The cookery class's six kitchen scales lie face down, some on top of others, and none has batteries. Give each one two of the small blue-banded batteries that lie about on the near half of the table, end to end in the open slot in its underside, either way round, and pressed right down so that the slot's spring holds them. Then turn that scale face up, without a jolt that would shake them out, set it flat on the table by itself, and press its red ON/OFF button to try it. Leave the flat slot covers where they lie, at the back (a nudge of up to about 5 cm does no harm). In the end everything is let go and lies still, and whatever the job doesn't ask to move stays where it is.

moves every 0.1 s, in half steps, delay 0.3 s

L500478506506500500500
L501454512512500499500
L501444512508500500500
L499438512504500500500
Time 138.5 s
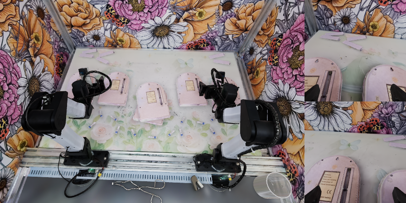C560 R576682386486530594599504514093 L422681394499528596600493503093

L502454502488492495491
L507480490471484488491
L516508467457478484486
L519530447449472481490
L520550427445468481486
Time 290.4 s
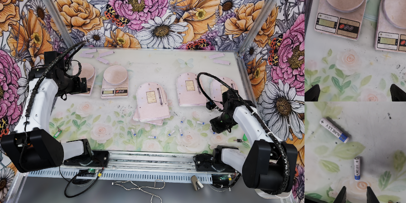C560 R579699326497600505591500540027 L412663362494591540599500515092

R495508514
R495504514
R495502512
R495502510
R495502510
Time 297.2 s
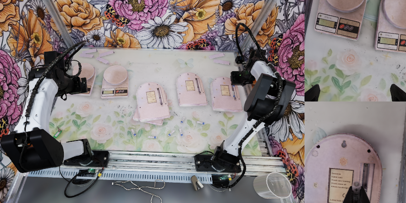C560 R613690391500593537600501499009 L412663362494591540599500515092

R520492529512506497491
R515494519510504497491
R513500513510504497491
R510506507508504498491
R508512502506504500491
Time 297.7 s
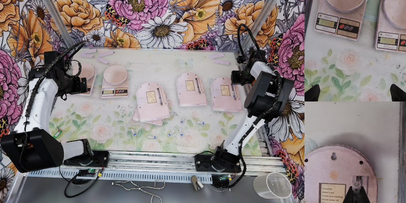C560 R616693395501591540600501494009 L412663362494591540599500515092

R508508502506504500491
R510500507506504498491
R511494509506504498491
R511490509506504498491
R511490509506504498491
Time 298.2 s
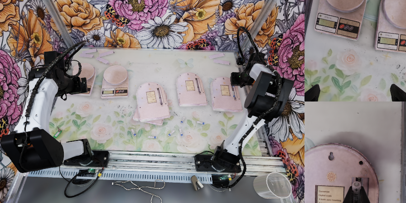C560 R616696394501591541600501494009 L412663362494591540599500515092

R511492509506504498491
R511492509506502498491
R508492508
R506494504
R502496504
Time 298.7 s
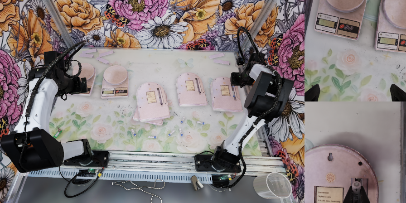C560 R616695395502591542600501494009 L412663362494591540599500515092

R500496502
hold
hold
hold
R500508498500502500491
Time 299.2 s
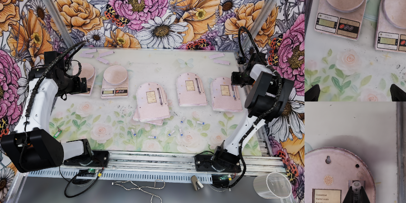C560 R617695396503590544600501493009 L412663362494591540599500515092

R500520494
R499528490
R499528488
R502518494
R504510496
R502508494
R501508488
R499506484
